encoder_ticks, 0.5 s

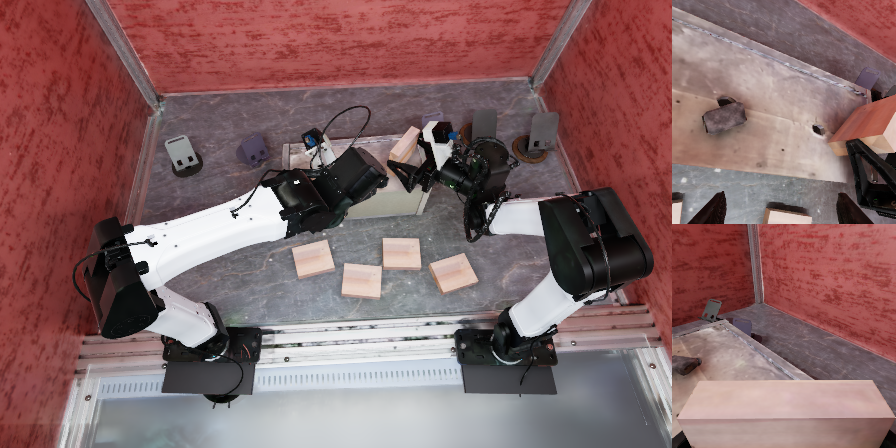R joints 15 95 34 56 -40 -1, 379 -99 184, 59 80 -8, 80 -59 -1, 86. L joints -58 84 71 -38 -32 -70, 278 26 221, 73 -17 -66, 20 -87 45, 65. Camera -138 35 845, 46 2 -89, 1 -100 -1
2215,3132,2439,2686,1598,2032,86,1391,3009,2860,1618,1685,1249,65

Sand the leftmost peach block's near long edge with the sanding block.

2210,3143,2430,2705,1584,2029,46,1351,3267,3110,1266,1421,1040,64
